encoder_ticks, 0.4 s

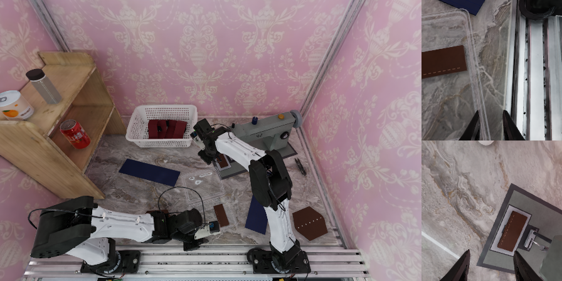R joints 35 119 98 -49 9 -12, 407 -50 107, 36 7 -93, 68 -71 21, 52. L joints -74 89 34 1 6 8, 77 -31 39, 6 -59 -80, -99 -10 0, 27. Camera -128 -55 867, 63 0 -77, 0 -100 0
2449,3401,3165,1489,2146,1908,52,1201,3065,2439,2055,2120,2136,27

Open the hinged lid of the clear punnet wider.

2436,3350,3155,1473,1991,1680,52,1201,3065,2439,2055,2120,2136,25
